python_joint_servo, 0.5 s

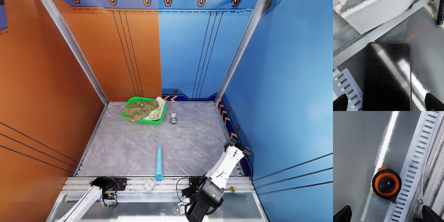R joints 138 49 35 -59 9 28, -109 -168 92, -10 31 -95, 95 31 0, 86. L joints 167 143 126 -86 31 115, -399 492 53, 33 46 -83, 81 -58 0, 91. Camera -128 -64 892, 65 0 -76, 0 -100 -1
right.servo_j([2.406, 0.858, 0.615, -1.027, 0.150, 0.497])
right.gripper.move(0.086)
left.servo_j([2.907, 2.504, 2.206, -1.508, 0.537, 2.007])
left.gripper.move(0.091)

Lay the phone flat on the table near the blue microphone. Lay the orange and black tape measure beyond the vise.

right.servo_j([2.405, 0.864, 0.597, -1.001, 0.149, 0.492])
left.servo_j([2.903, 2.515, 2.195, -1.500, 0.543, 2.012])
left.gripper.move(0.092)
